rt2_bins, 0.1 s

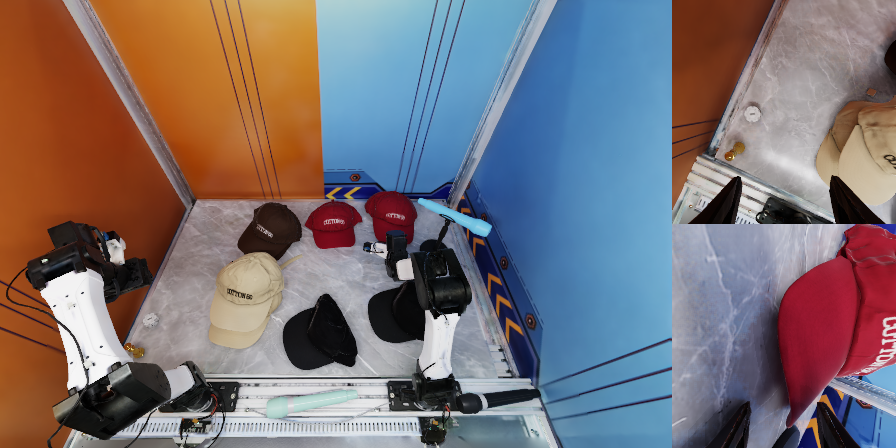R 491 -293 30, 80 -20 -57, 56 -11 82, 46. L 207 439 266, 37 17 -92, 42 -91 0, 66. Camera -134 -64 891, 65 0 -76, 0 -100 0

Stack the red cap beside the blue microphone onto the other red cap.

0 131 127 128 128 128 128 129 128 128 128 128 128 128 70
